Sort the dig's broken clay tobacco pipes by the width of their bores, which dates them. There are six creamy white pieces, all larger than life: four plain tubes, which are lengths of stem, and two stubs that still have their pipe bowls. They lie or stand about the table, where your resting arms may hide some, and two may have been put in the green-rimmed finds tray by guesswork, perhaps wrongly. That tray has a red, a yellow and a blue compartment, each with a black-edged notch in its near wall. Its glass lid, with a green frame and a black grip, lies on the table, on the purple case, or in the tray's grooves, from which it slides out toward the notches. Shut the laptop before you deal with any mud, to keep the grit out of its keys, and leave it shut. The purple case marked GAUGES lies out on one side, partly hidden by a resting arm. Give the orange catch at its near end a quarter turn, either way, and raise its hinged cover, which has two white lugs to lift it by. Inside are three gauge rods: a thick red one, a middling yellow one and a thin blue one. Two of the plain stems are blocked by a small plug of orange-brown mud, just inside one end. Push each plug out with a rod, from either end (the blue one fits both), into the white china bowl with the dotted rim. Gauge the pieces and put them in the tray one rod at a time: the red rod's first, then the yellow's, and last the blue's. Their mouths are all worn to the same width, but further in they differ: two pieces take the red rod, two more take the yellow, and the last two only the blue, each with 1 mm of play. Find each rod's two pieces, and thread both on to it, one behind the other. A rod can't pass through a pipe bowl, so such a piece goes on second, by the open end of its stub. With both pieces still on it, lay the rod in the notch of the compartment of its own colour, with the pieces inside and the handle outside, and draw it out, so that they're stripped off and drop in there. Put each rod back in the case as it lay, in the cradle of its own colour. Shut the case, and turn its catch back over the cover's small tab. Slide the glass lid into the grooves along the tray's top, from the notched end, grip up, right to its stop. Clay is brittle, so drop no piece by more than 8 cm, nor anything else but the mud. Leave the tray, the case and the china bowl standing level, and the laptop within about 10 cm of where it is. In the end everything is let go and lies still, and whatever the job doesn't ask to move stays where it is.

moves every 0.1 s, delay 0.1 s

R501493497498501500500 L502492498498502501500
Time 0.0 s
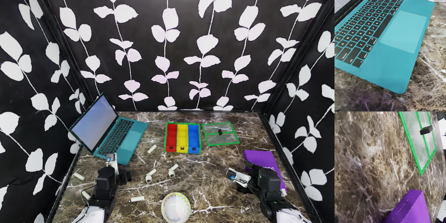C545 R585693334491556583535424555093 L439690338494552585600498509093

R502486494495502501500 L504483496496504501500
R507474492493508504500 L497465506495507504500
R512465492491514508500 L489450517495510507500
R519477485485523513500 L472448529491511511500
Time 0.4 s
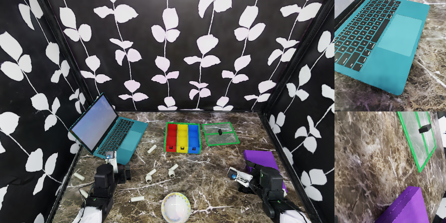C545 R586688333492558581537426556093 L439682339495552585600499506093

R525495476479530517500 L463454534488512513500
R528510469474534518500 L457460537485513514500
R529514466473535519500 L457463537484513514500
R528511468474534519491 L455464538485514514487
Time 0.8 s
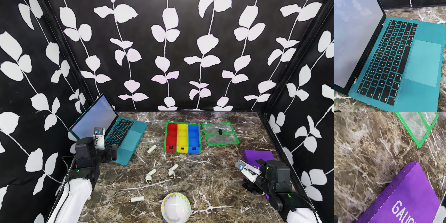C545 R592683328503570571561442554093 L423664353492558581599511501093

R527509469475534519491 L452465540485514515487
R525508469476533518483 L450477541484513514474
R523506469476533518488 L450486540484512514481
R522506469476533518476 L456498535484511512470
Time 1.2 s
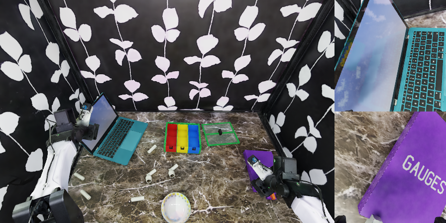C545 R602686320511586549585466539076 L405650370490565575596526491067

R521505470477532519482 L459504530485510510480
R519504470478531519472 L463508527486509509469
R518504471478530518481 L463509526487508509479
R514502477482525516479 L464512529488507509474
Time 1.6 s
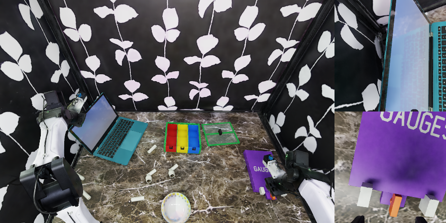C545 R612688312510596524598487512042 L390649384487572569591535480027

R512501481485520513489 L464515532490505509484
R504499487491512509494 L482530525493503506487
R498497492495506506500 L501543517494501502500
R495496496497503504500 L520541504495500499500
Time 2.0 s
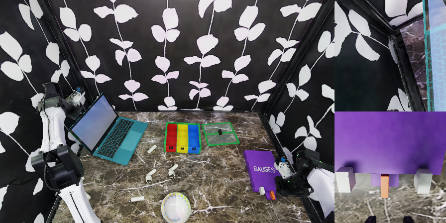C545 R617689307503600509600497493026 L381654395484575565587541474000

R495496498498502504500 L528525503498500498500
R496496500499501503500 L534506499501500495500
R496496500499501503500 L546505493497502488500
R497497500 L552506490495504484500
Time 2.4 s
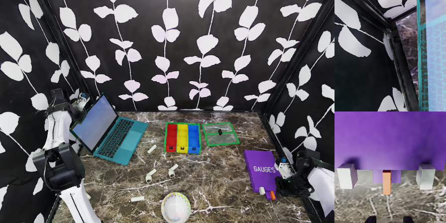C545 R616689307502600508600499492026 L383660396481574564587543476000

R498498499 L555508487494505481500
L555513483492505479500
L557515481491505478500
L559517481490505477500
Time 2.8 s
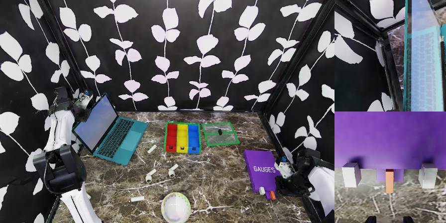C545 R616688307500600507600500491026 L391656396486574566590537477000

L562519480489506477500
L566523478488506475500
L569526477488505475500
L574533474486505474500
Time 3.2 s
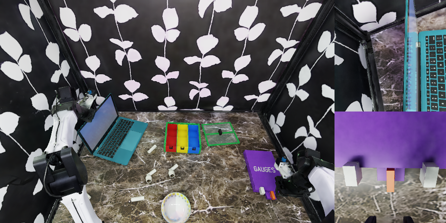C545 R615688306500600507600501491026 L401655393496575566594526476000

L576538472484504474500
L573545472482503476500
L567545472482502479500
L559542474484501484500
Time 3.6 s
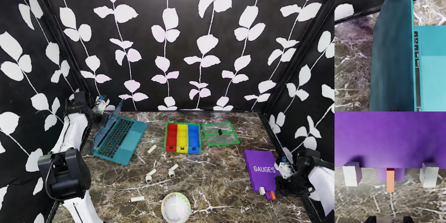C545 R615688306500600507600501491026 L420665388513581557596505471000

L553538476486501487500
L548538479487502490500
L544540480488502492500
L537539483489502494500
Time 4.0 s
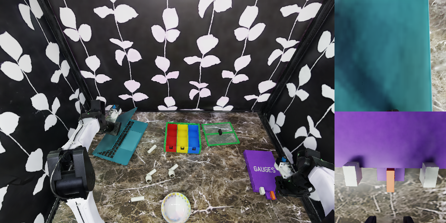C545 R615688306500600507600501491026 L434678382521587546595493471000

L531541485489502496500
L524541488489501497500
L520546490488501498500
L516549490488501499500
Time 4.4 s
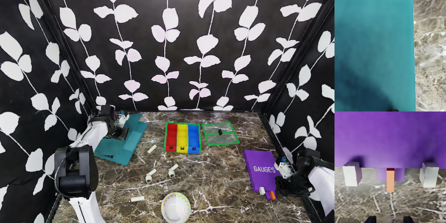C545 R615688306500600507600501491026 L442686379524589540594489469000

L513548490489501500500
L510544491491501500500
L507541491492500500500
L506540491492500500500
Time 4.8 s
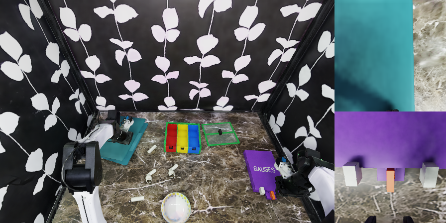C545 R615688306500600507600501491026 L445697379524591534594487468000

L505540490491500500500
L504532491492500500500
L503524491493500500500
L503517491495500500500
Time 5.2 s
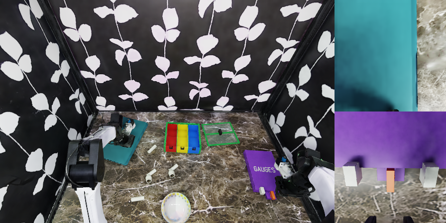C545 R615688306500600507600501491026 L446704378524592531594486469000

L503515491495500500500
L503515491495500500500
L503515490494500500500
L502515490494500500500
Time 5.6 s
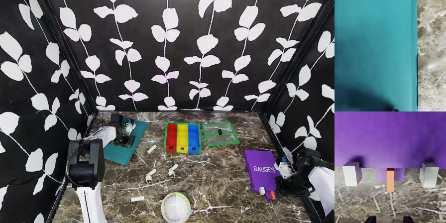C545 R615688306500600507600501491026 L446704379524592531594486469000

L502515490495500500500
L502514490495500500500
L502514490495500500500
L502514490494500500500
L502514490494500500500
L502514490494500500500
R501511505498501499500 L502504487493500500507
R502521509496501498500 L502493485492501500500
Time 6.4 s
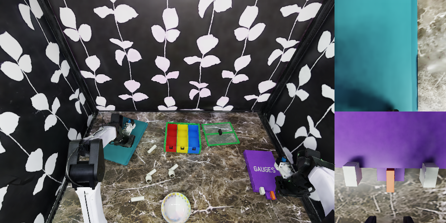C545 R616688307500600507600501491026 L446704379524592531594485469000

R501529509495500499500 L502476486493501500500
R499532507495500499500 L501459487493501500500
R498528501496500499500 L499447496498500500500
R498525498 L497438507504500501500
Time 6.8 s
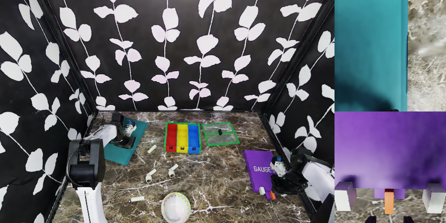C545 R616695310499600503600501492026 L447702374525594522594482470000

R498521496 L497447508506500501500
R497521494498501500500 L497457505506500501500
R497516493 L498464504506500500500
R497512493 L498466505507500500500
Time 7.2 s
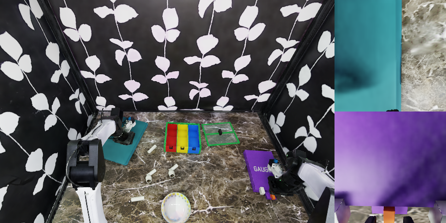C545 R616701311500600502600500492026 L447697375524595520594482470000

R497507494 L498465508508500500500
R497507493 L498465509509500500500
R496507492497500501500 L498467510509500500500
R496507491497500501500 L498476507507500500500
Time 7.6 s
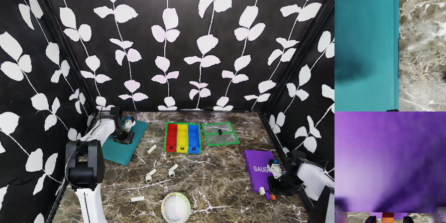C545 R616702311500600503600500492026 L447692375524595522594483470000

R496505492497500501500 L498489504503500500500
R498503495
R499501498 L500507499
L500507499
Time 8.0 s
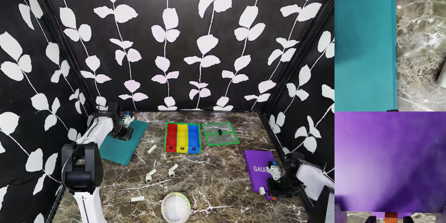C545 R615703309500600501600501492026 L447686376524593527594485469000

L500506500
L500506500
L500506500
L500506500
L500506500
L500505500
L500503500
hold
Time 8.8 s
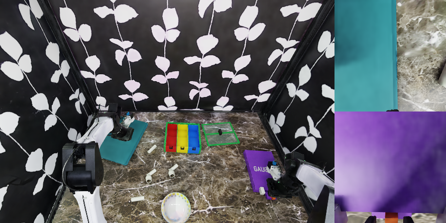C545 R615703309500600501600501492026 L447688376524594526594484469000

hold
hold
R500500500500500500495 L499490497499500503514
R500500500500500500495 L498480494498500506505
R500500500500500500494 L511483485496504515500
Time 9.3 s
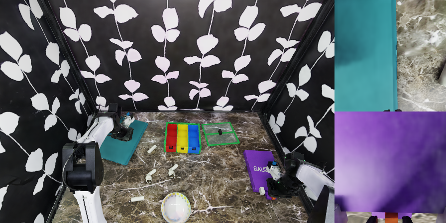C545 R615703309500600501600501492023 L447687376524594525594485469006

R500500500500500500494 L524490475493508524500
R500500500500500500494 L544499461490513531516
R500500500500500500494 L553499454489516535516
R500500500500485500494 L553499452489516536518
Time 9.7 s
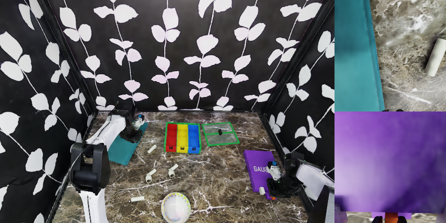C545 R615703309500600501600500492014 L459687370507598517590501457012

R500500500500470499495 L550499453490515537510
R499500500500455500500 L544504458490514535513
R499500500499445500500 L540509458489513534508
R500500500499440500500 L531509464490510529509
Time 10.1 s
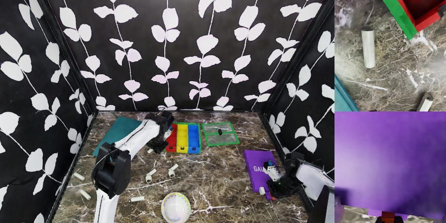C545 R616703309501600501599499517010 L483687357481597511573522436031

R500500501499437500500 L524505471492509523505
R501500501500436500500 L506499481495504516500
R501500501500435499500 L492495489498500512500
R501500502500437499500 L484493494499498509500
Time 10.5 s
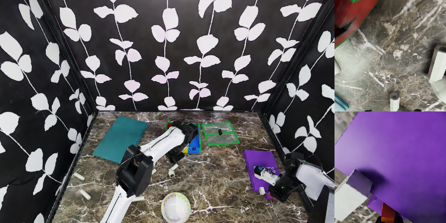C545 R615703309500600500573500568010 L496691349466594508560528425038

R502500502500439499500 L486493497500498507500
R502500502500453499500 L488494498500498506500
R502500502500466499500 L489494499501498506500
R502500503500479500500 L491496499501498505500
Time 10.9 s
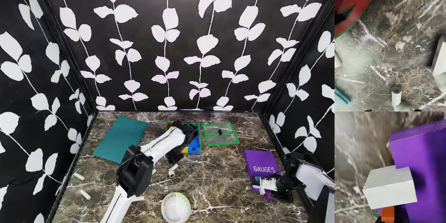C545 R615703309499600500529501596010 L494690348462592507559530425038

R502500503501488500500 L494498499500499503500
R502500503501493500500 L497499499
R502500503501496500500
R502500503501497500500
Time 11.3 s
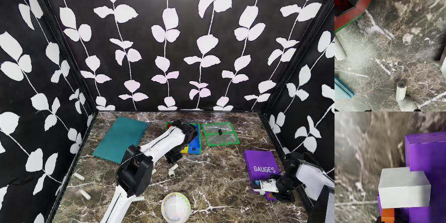C545 R615703309499600499518501598010 L492690348459591507559532426038

R502500503
R502500503
R502500503
R501500503
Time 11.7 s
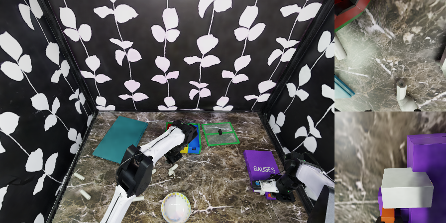C545 R615703309499600499515501599010 L492689348459591507559532426038

R501500503
R501500503
R501500502
R501500503
R501500503
R501500503
R501500503
R501500503
R501500503
R501500503501501500507 L498489500500502500500
R501500502501501500507 L496477499500503501500
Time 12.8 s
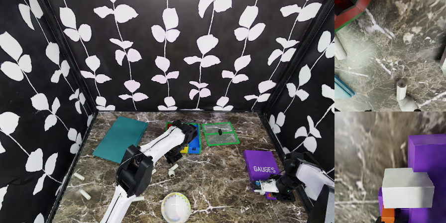C545 R615703309499600499514501599011 L492689348459591507559532426038

R501499502501501500505 L476479488499509504500
R500497501 L455485476498513507500
R500496501 L435491462496516509500
R500497501 L431488464499517508500
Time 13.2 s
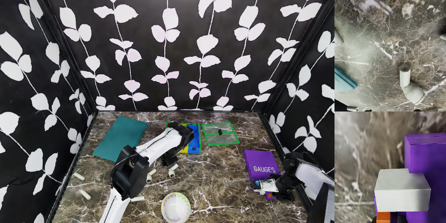C545 R616704309499600499514501599017 L484688341454589504552531420038

R498485499500503500500 L433490467501519506500
R497473498500505501500 L435494468501520507500
R494469500502519502500 L434498467500520508500
R491472502504532504500 L434499467499521509500
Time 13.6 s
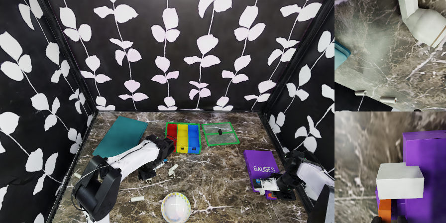C545 R616700310500600500517500598017 L460686327448585507536529411038

R486483499503543506507 L433499466497521509500
R483492497503550509507 L433499466496522510500
R482495498504555509509 L434500465496522510500
R480497499505558509506 L435502464495522510500
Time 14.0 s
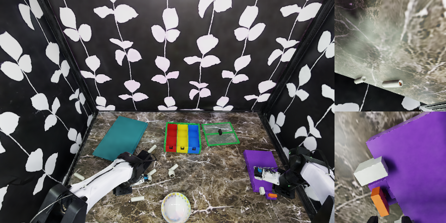C545 R614694312499600507554494584024 L437687313443581511519526405038

R479500498505560510508 L445502469499515508500
R481501499505562510506 L455503474502508506500
R482501500506562509508 L474502487502506504500
R483501502507562508505 L488502496501505503500
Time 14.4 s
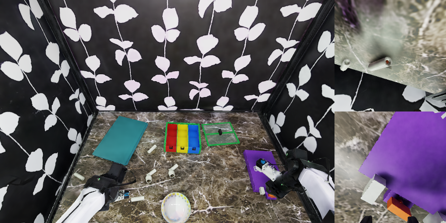C545 R609693311498599514590496542035 L420688301440578516509527404038

R485501501506548507506 L497501503500505502500
R489501501505535505500 L499502502501504502500
R495502501503522502500 L499502502501503502500
R498503500501513500500 L499502501
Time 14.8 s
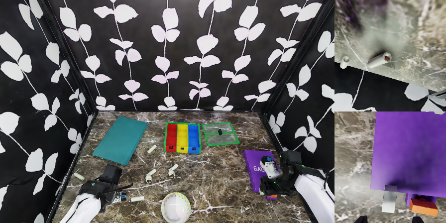C545 R604692312500598520600500500041 L418688301440578518506527404038

R500503499500507499500 L498502500
R501503499500504499500
R501503499
R501503499
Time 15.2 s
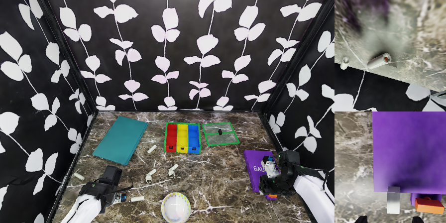C545 R603692312500598521600502493041 L417688301439577519504527404038

R501502499
hold
hold
hold
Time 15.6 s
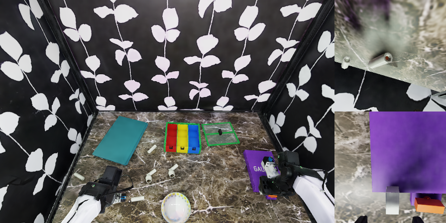C545 R604693312501598521600501492041 L417688301439577519504527404038

hold
hold
R500506500 L505490497502494497500
R500512501501500500500 L510479495503488495500
R500516501 L536484499500483491500
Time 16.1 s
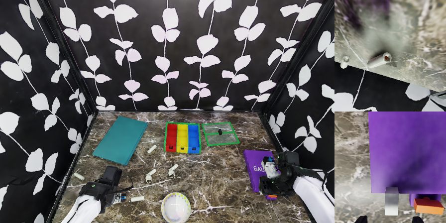C545 R604694312501598521600501492041 L418687301439577519506528404038

R500516502 L560496503497479487500
R500515503 L579511502490477486500
R500516502500500500500 L583516498488473486500
R500512502 L585512499490472486500
